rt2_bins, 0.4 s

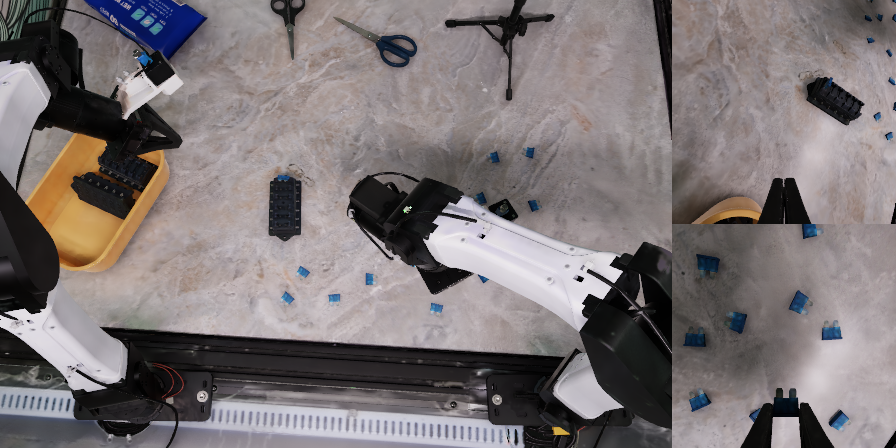R 201 -143 55, 14 -32 -94, -90 -44 2, 17. L 363 263 120, 7 -64 -76, -83 -46 31, 0. Camera -2 -5 845, 31 3 -95, 1 -100 -3

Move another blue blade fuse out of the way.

0 122 92 130 130 126 112 226 128 128 128 128 128 128 255
